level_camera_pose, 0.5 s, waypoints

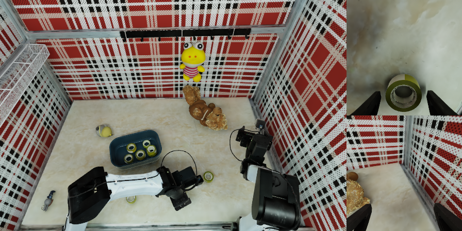R 359 752 518, 33 24 91, 94 -4 -33, 86. L 20 880 271, 22 97 10, 40 1 -92, 64. Camera 904, -1 78 63, 100 1 0
R590688380533524591594496467086 L505720318522597510540501408064

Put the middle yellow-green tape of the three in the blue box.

R590688379533524591594496467086 L506722318522597510540500408064
